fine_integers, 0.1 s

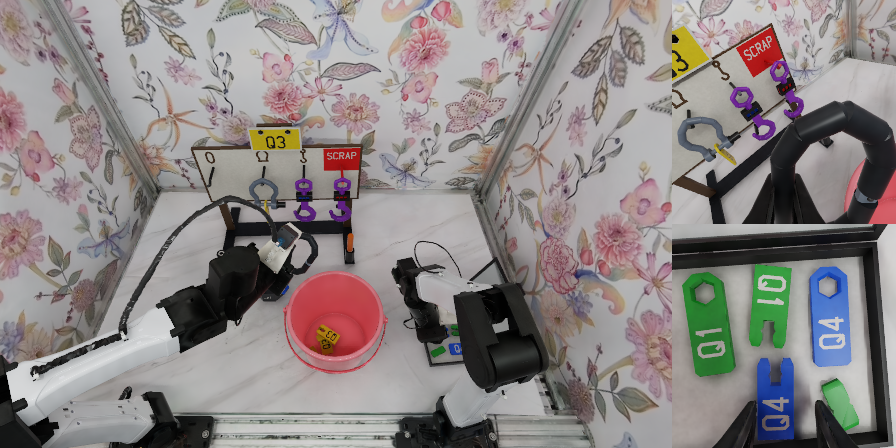R 228 -314 26, -4 -42 -91, -100 0 4, 42. L 297 41 292, 86 -42 -29, -51 -79 -35, 14. Camera -130 -55 880, 64 0 -77, 0 -100 1
22773,-31381,2631,19807,-19542,3909,4192,29707,4124,29244,22715,-9966,18397,1387

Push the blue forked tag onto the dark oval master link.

23468,-31048,1343,19987,-19821,4099,4166,29705,4126,29255,22714,-9962,18399,0
